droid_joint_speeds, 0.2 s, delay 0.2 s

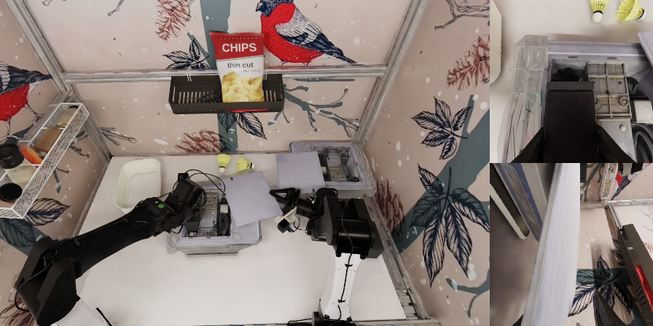R joints -6 118 43 71 -69 -92, 413 -194 117, 45 89 -4, 5 1 100, 44. L joints -39 94 70 -33 -21 -34, 358 89 148, 63 -4 -78, 0 -100 5, 45. Camera -125 -85 900, 67 -1 -74, -3 -100 -1

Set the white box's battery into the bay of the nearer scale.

[0.00, 0.00, 0.00, 0.00, 0.00, 0.00, 0.51, -0.04, 0.08, 0.01, 0.01, -0.06, -0.02, 1.00]
